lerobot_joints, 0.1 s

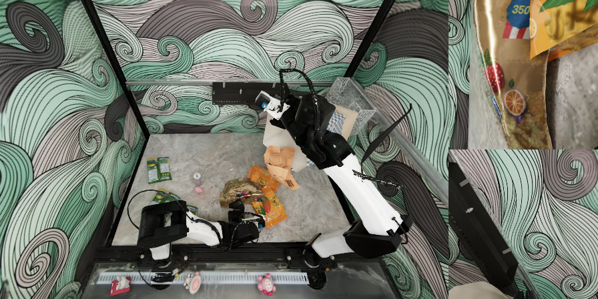R joints 36 83 109 -28 26 -60, 361 -117 548, 98 19 -3, 12 -47 87, 3. L joints -81 98 40 6 -54 31, 183 -15 77, 85 -24 -47, -50 -10 -86, 92. Camera -153 60 887, 65 0 -76, 0 -100 0
{"right_j1.pos": 36.3, "right_j2.pos": 83.0, "right_j3.pos": 108.5, "right_j4.pos": -27.7, "right_j5.pos": 25.9, "right_j6.pos": -59.8, "right_grip.pos": 4, "left_j1.pos": -80.8, "left_j2.pos": 98.1, "left_j3.pos": 39.6, "left_j4.pos": 6.3, "left_j5.pos": -54.1, "left_j6.pos": 30.6, "left_grip.pos": 96}

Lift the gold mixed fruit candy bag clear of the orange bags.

{"right_j1.pos": 36.3, "right_j2.pos": 83.0, "right_j3.pos": 108.5, "right_j4.pos": -27.7, "right_j5.pos": 25.9, "right_j6.pos": -59.8, "right_grip.pos": 0, "left_j1.pos": -80.7, "left_j2.pos": 99.0, "left_j3.pos": 35.8, "left_j4.pos": 18.4, "left_j5.pos": -56.5, "left_j6.pos": 38.6, "left_grip.pos": 95}
